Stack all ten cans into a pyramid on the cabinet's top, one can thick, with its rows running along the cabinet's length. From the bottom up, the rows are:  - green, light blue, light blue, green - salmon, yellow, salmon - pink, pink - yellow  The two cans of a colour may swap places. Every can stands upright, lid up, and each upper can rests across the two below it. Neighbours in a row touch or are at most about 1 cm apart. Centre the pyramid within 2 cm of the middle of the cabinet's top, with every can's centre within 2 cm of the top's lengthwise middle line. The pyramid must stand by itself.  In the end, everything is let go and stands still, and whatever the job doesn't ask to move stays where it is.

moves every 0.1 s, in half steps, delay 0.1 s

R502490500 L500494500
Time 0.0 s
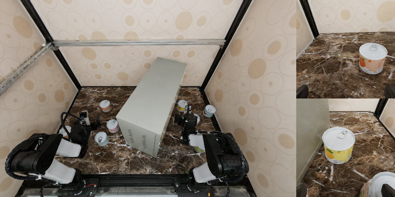C550 R570680363522543588597492479097 L407673357485520597599509513097

R502480498 L500486500
R506458494 L500470500
R510434495502498502500 L500452500
R513418491502498504500 L500436500502502498500
R513416487500498506500 L500432500498502496500
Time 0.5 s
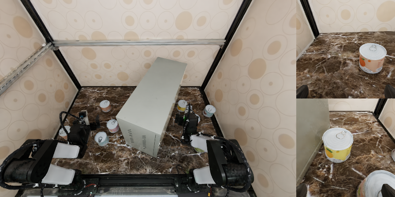C550 R571673362522543587598493479097 L407669356485520597599509513097

R507426476494498506500 L500432496494504494500
R504438468488498507500 L499442490488506493500
R500442464486498507500 L501454482482508493500
R500442460483498509500 L503460478478508491500
R499442456483498509500 L506456472476510491500
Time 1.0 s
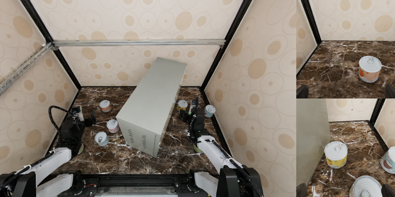C550 R572658357519546587598495481097 L406654354487522597599506512097

R499440452483498509500 L506454468475510491500
R497438446481498509500 L506450460472510492500
R495438444481498509500 L509450454472512492500
R494436438481498509500 L509448446470512492500
R494436434481498509500 L509446440470512494500
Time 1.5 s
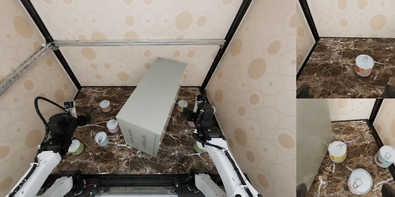C550 R572643349516553584599497483097 L406642348492534594600503507097

R494434428480496507500 L512442433468512496500
R494432426480496507500 L514440427468514496500
R492434421480496507500 L515440419468514498500
R491436417480494507500 L515440413466516498500
R491436413480494505500 L517440407466516500500
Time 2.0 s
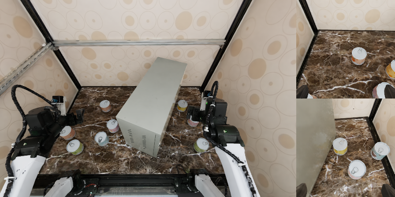C550 R571626338512559580599499486097 L406626337497548588600500503097

R491436411480494505500 L520438403466516500500
R489438409480494503500 L522442399466516500500
R489442409480492503500 L522450399464516500500
R489448411478492503500 L524458403464514498500
R489450411478492501500 L527464407466514498500
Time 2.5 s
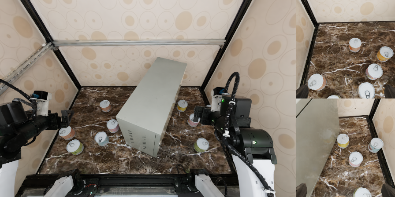C550 R569608322508562578599501489097 L407609322501559580600502498097

R490468427480492501500 L527476421472514498500
R491482439480494501500 L522488433476512497500
R494502460484496501500 L519502451482510497500
R495506476488496501500 L516506469488508497500
R497512488490498499500 L515506481494508498500
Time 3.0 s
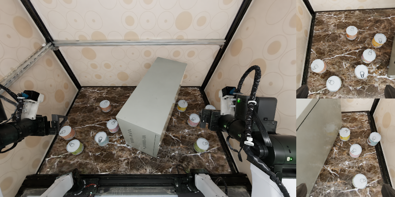C550 R568602313505568573600500492097 L409604312503569573600501495097

R498506492494498500500 L513500489498508498500
R498502496 L510496493500506500500
L508496492
R498496498 L506494494
L504494496
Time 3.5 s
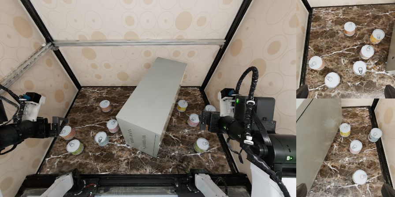C550 R568603312505570572600500492097 L410605311505570571600500494097

L504496498
hold
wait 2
R502508502
R504516502500496500500
R510532503498492500500
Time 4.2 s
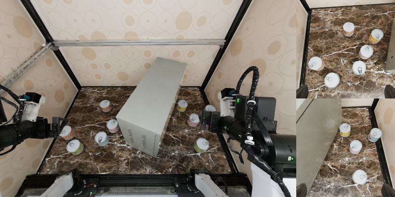C550 R569603312505571571600500493097 L410605311505570572600500492097

R512542505500488500500
R512556509504480500500
R509566513508472500500
R501544516510474501500
R499542520514468499500
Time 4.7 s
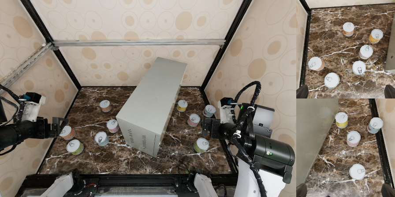C550 R575618310504575566600501492097 L411604311505570572600500492097

R501546520516464497500
R509552515514470499500
R509556513516468499500
R507556514520464497500
R505554512520468499500
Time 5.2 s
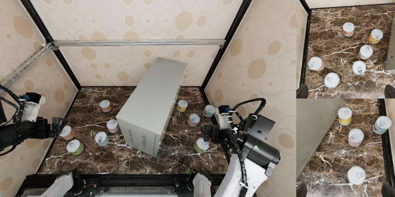C550 R579630311495573568600502505097 L411604311505569572600500492097

R505556510522468499500
R508558508524468499500
R506554506522472499500
R506556506524470501500
R508562506526470501500
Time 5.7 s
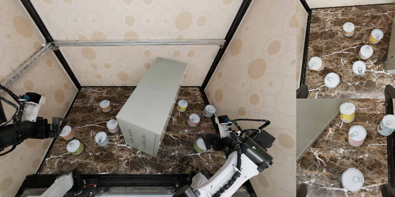C550 R583643311487568572598501517097 L410604311505570572600500492097

R506558504524476503500
R504560502526476505500
R502554502530478504500
R502552500528482506500
R498546500526484505500
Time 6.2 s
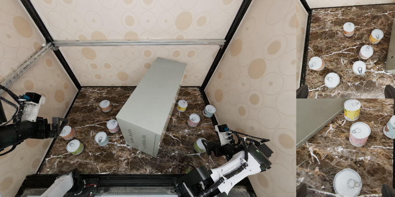C550 R589658310477561576596502527097 L410604311505569572600500493097

R496532502524486503500
R492524502524490505500
R490518501520492507500
R486516501518494509500
R486512501516496509500
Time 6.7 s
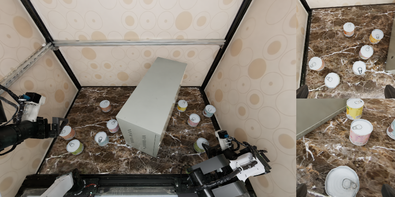C550 R591666310472555579594499534097 L410605311505569572600500493097

R484510501515498511500
R484510501513498513500
R484510499513498515500
R482508499511500515500
R480502501509502515500
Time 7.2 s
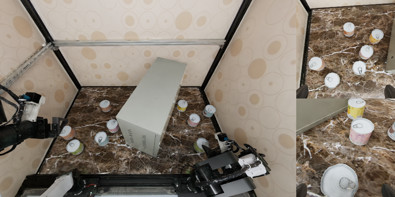C550 R592669309471553580593497537097 L410605311505569572600500493097

R478496501509502515500
R480492503509502515500
R478492503507502516500
R478492501507502518500
R478492501507504518500
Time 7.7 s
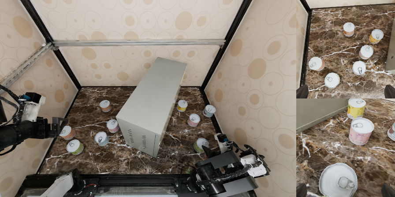C550 R592670310471552581593495537097 L410605311505569572600500493097

R480494501505504516500
R482494499503502514500
R490494499502500508500
R494496500
hold
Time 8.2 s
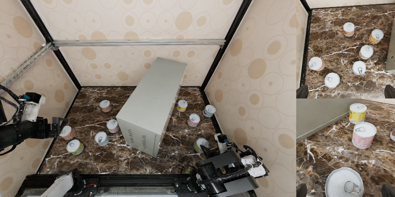C550 R590669310468547582593501536097 L410605311505569572600500493097

hold
hold
hold
R500510502 L496508502
R500516504 L494514504498496500500
R500526506 L492520504498494500500
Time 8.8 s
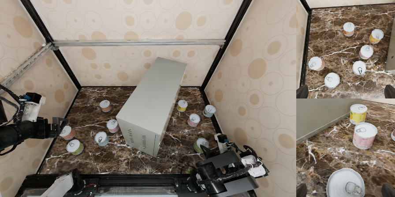C550 R589669310468547582593502536097 L410606311505570571600500493097

R502530508 L488518505500492500500
R501536512 L486518507500490500500
R501540516 L483518509502490500500
R503544518 L483518509502488500500
R507544518500502494500 L483520509502488502500
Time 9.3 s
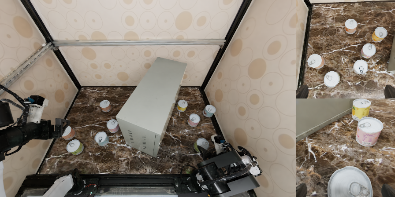C550 R587676311466547581593504537097 L409611312503571570600499496097

R511542521502504494500 L481518509502488502500
R511542521502504492500 L481518509502488502500
R511540521502502492500 L481518509502488502500
R513536521504502492500 L481518509502488502500
R511544515496502494500 L481516509502488502500
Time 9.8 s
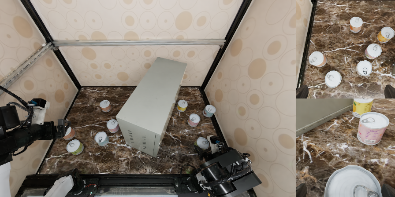C550 R586682314466543584593501537097 L406616313498572570600500503097

R507550510490504495500 L481518509502488500500
R506554504484504495500 L483518509502488500500
R504556498478504497500 L483518509502488500500
R502556492476506499490 L481516509502488502500
R501560490472506500490 L481518509502488502500
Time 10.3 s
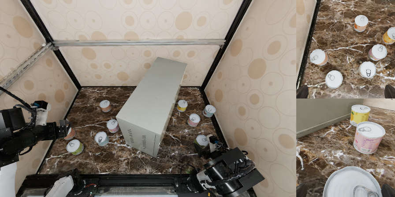C550 R587683318467536587593495537093 L404621314494572569600499509097

R499558486470506502494 L482518507502488502500
R495558484468506504500 L482518507502488502500
R495558482466506506500 L484518507502488502500
R493558480466506504500 L483518509502488502500
R493558480466506504470 L483518509502488502500
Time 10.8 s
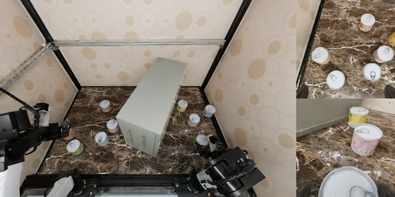C550 R588683319467534588593493537088 L401626315490573568599500515097

R493558480464506504470 L481518509502488500500
R491558479463506508484 L482518507502488500500
R489558477463506508485 L482518507502488502500
R491558477463506508485 L482518507504488502500
R489558477463506508490 L482518507504486502500
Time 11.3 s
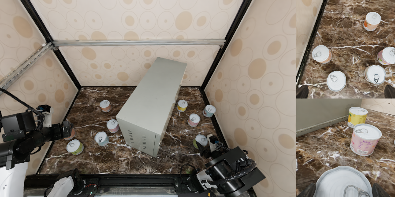C550 R588683319468534588593492537074 L399631316486573567598500520097

R489540481463506508490 L482518507504486502500
R489522485463506508490 L482518507502486502500
R488496491463506508490 L482518507502488502500
R490474495467506508490 L482518507502488502500
R498478498476504505490 L482518507504488502500
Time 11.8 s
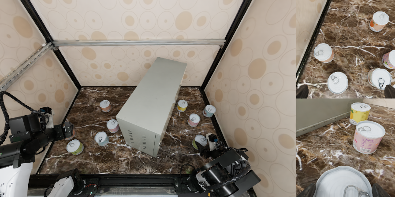C550 R586682318467543584593498537074 L397636317482573566597500526097

R506484502486504501490 L482518507504488502500
R510492505494504500490 L482518507504488502500
R512492507 L482518507502488502500
R514490507500500494490 L482518507502486502500
R514490509502500492490 L482518507502486502500
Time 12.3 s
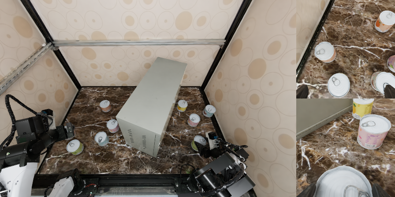C550 R585681317466547581593505536074 L395642318479573565595500532097

R513478513502500492490 L482518507504488502500
R509468517502498492490 L482518507504488502500
R507448524502498494490 L482518507504488502500
R502434530502498496490 L480518507504486502500
R498424534502498498490 L482516505504488502500
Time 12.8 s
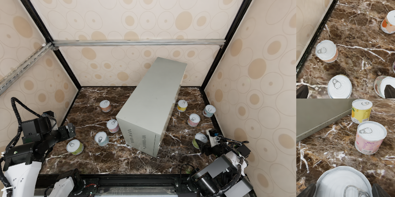C550 R585674321466548581593501538074 L393647319475573564593500537097

R494420536500498502490 L482514503504488502500
R496424534 L484510503504490502500
R496424536498500502490 L484510503502490502500
R494430534 L484510503502490502500
R494434536492502504500 L484512503502490502500
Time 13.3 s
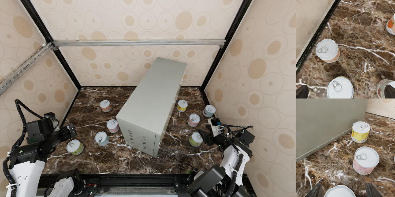C550 R583657329462545581590500543059 L392650320473573563591499540097

R500500500500500500500 L500500500500500500500
R500500500500500500500 L500500500
R500516494 L500496500
L498496500
R502498504 L498496500
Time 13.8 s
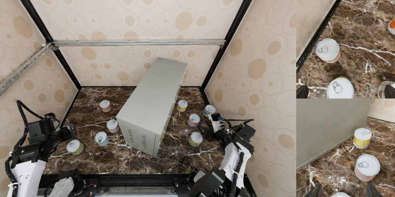C550 R582654330461546580590502543059 L391652320472573563591499541097

R502498504 L498496498
R504498504 L498494500
R504498502 L498496500
R506498502 L498496500
R506504498502498496538 L494506500502496502500
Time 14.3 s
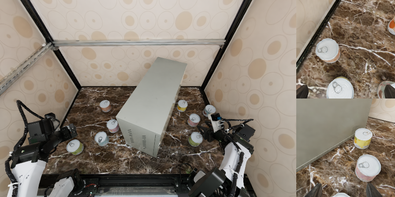C550 R581654330460546580590502544059 L392652320473573563591499541097

R506510496502496496538 L488516501502490502500
R509522488500494496520 L480534505502486502500
R507530482498490498500 L474548504500480502500
R505538474498488500500 L470552506502476504500
R502540472498484500500 L465548508504474504500
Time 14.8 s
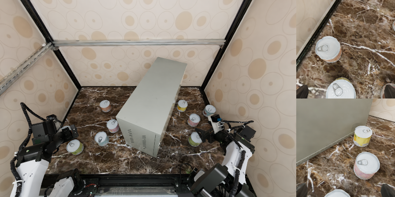C550 R584658329459547578588500547096 L389658320469573561589500546097

R498540468500484500500 L465544510506472504500
R496538468500482500500 L465542510508472504500
R491524475502486502500 L471530508506478504500
R489520477502486504500 L476528507506480504500
R489518479502488504500 L476522507506482504500
